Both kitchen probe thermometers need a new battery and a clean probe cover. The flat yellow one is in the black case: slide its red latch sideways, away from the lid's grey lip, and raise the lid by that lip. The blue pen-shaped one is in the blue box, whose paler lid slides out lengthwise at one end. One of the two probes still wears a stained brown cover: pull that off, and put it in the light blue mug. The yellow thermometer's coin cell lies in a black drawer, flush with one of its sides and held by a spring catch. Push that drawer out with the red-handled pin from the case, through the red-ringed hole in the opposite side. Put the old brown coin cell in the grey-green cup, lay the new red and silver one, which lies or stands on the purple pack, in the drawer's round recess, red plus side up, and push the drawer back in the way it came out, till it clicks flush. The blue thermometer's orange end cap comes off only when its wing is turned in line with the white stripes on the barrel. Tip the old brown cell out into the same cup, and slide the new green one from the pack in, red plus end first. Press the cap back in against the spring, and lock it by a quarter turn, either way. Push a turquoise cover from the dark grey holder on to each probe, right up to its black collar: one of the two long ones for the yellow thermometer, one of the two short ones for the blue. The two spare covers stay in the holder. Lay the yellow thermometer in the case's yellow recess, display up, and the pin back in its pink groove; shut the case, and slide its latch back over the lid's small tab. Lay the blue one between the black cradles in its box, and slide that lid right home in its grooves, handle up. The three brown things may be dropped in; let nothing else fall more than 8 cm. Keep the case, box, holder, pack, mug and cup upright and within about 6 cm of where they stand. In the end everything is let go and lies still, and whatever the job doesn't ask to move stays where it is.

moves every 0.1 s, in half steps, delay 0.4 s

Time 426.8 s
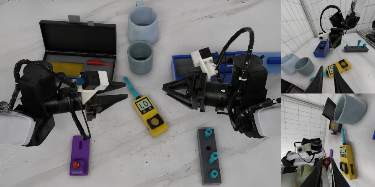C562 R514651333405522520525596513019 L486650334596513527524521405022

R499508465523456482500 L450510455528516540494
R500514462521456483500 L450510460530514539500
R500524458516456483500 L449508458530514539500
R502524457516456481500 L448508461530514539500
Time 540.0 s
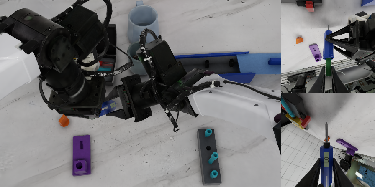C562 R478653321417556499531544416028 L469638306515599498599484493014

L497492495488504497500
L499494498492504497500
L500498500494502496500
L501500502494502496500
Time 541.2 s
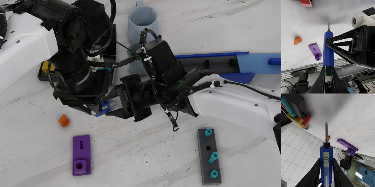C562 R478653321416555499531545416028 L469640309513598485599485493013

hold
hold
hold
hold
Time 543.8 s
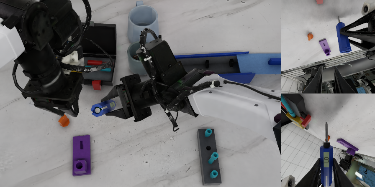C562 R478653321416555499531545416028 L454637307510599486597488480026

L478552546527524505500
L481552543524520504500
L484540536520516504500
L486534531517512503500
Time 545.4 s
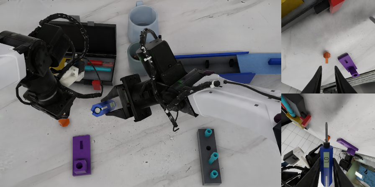C562 R478653321416555499531545416028 L442660319500600503588501452030

L492510497
L495506498
hold
hold
hold
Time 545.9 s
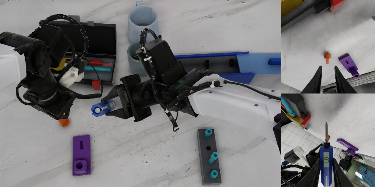C562 R478653321416555499531545416028 L442661319500600503587501452030

hold
hold
hold
L499512503503498501500
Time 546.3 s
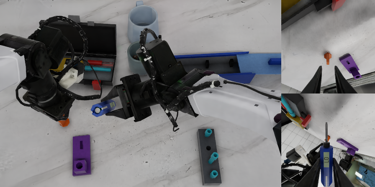C562 R478653321416555499531545416028 L441662319500600503588502452030

L500526504504498500500
L500532504
L501532506
L502528508
L503528507
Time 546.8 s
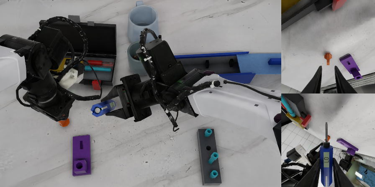C562 R478653321416555499531545416028 L441662319500600504588502452030

L503528505
L503528505
L502524504
L501516502
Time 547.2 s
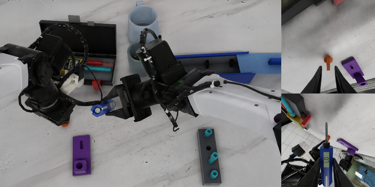C562 R478653321416555499531545416028 L441667319500600505588503452030

L501510502
L501508502
L500508500
L500508500498498501495
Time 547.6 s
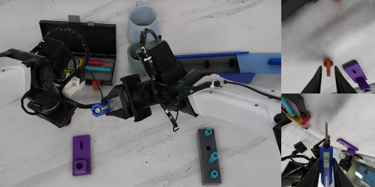C562 R478653321416555499531545416028 L441670319500600506588503452030

L499506498497498499495
L499504498498498501490
L500502500500498500490
L500500500500500500490
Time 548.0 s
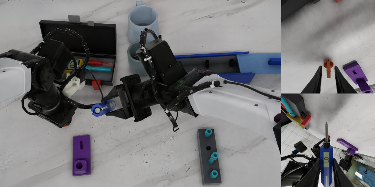C562 R478653321416555499531545416028 L441671319500600506588503452029

L500500500500500500491
L500500500500500500493
L500500500500500500495
L500500500500500500495
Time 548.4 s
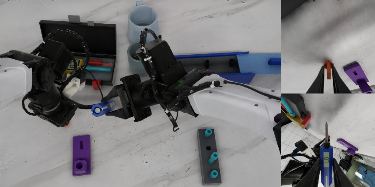C562 R478653321416555499531545416028 L441671319500600506588503452016

L500500500500500500495
L500500500500500500495
L500500500500500500505
hold
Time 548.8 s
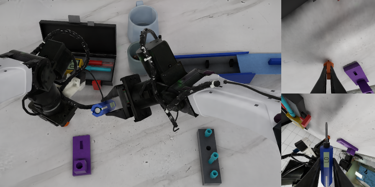C562 R478653321416555499531545416028 L441671319500600506588503452008

L499500498
hold
L501494497
L499488498
L500488500
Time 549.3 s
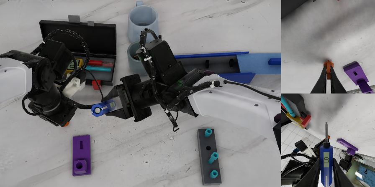C562 R478653321416555499531545416028 L441671319500600506588503452008

L500488500
L501488502
L501488502
L501488502
L501488502
L502488504
L503490507
L503492507
L503494505
L502494504
L502494504
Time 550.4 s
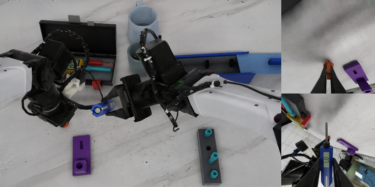C562 R478653321416555499531545416028 L441671318499600504588503452008

L501496502
hold
hold
hold
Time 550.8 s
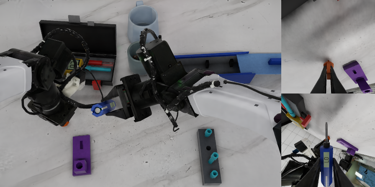C562 R478653321416555499531545416028 L441670319499600505588503452008

hold
hold
L500474496
L500448491498502501500
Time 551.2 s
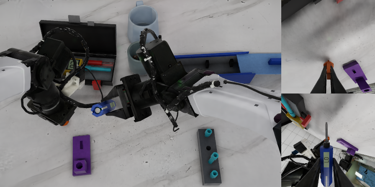C562 R478653321416555499531545416028 L441670319500600506588503452008

L508418489508512498500
L516404483517522498500
L522402472523532498500
L528404466526540499500
L529410468529542500500
L528416471529542501500
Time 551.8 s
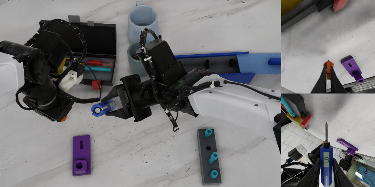C562 R478653321416555499531545416028 L441662319501600509587504451008

L530426475529542501500
L532432478531542501500
L536442483534542501500
L540450485536542501500
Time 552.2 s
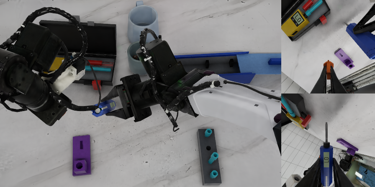C562 R478653321416555499531545416028 L445645315507596526578511439008

L543468488536542501500
L545484492536540501500
L548492495538540500500
L552492497539540497500
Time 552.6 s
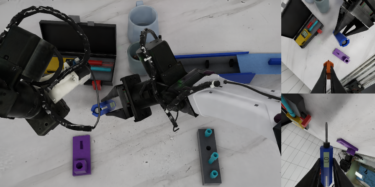C562 R478653321416555499531545416028 L450633312515590540565522427008

L554490501540540496500
L556490502541540494500
L552504515533530495500
L544512528527522496500
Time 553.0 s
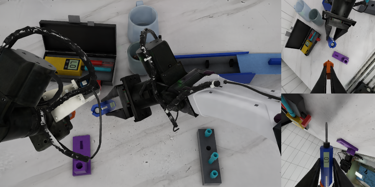C562 R478653321416555499531545416028 L456629308525583550549533420008

L536516534520514495500
L531516532514510498500
L525516530510506497500
L524518526508506498500
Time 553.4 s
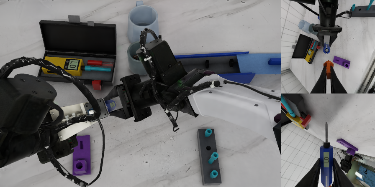C562 R478653321416555499531545416028 L462630307536575556536545418008

L520522524505504497500
L518522523
L516520524
L514516520
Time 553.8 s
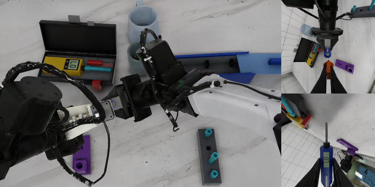C562 R478653321416555499531545416028 L464631310538572559534548419008

L512514516503504501500
L512510512
L512510512
L512506512
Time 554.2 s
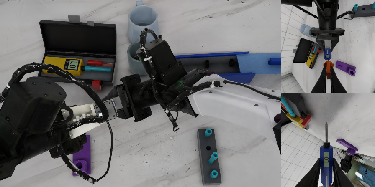C562 R478653321416555499531545416028 L465634311538571559534549420008

L511506513
L510506511
L508502507
L505502502
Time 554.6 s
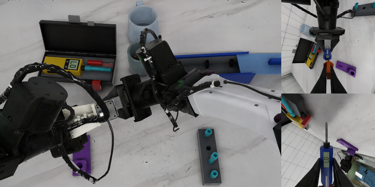C562 R478653321416555499531545416028 L465634311538572559533549419008

hold
L501504497
L499504498
hold
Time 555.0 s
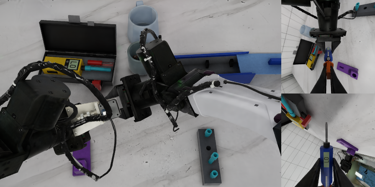C562 R478653321416555499531545416028 L466635313538571560532550420008

hold
hold
L502504504499500498500
L503508507500502496500
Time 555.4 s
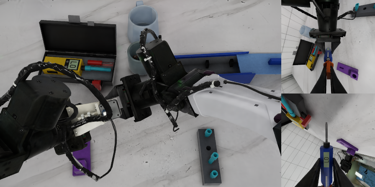C562 R478653321416555499531545416028 L466635313539571559532550420008

L504508509
L504508509
L507506510500502496500
L504504509
L503504505
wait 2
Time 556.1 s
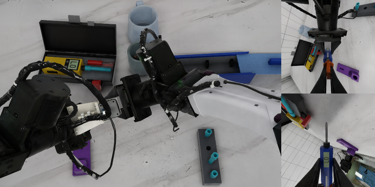C562 R478653321416555499531545416028 L466637314540571559533549419008

hold
hold
hold
hold
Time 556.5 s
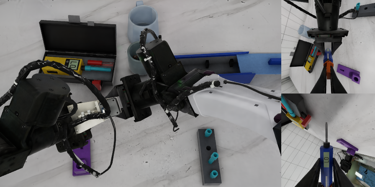C562 R478653321416555499531545416028 L467638315541570558533548419008

L502502504
L503504505501502497500
L503508507
L503510505503502496500
L503506505
L504502503
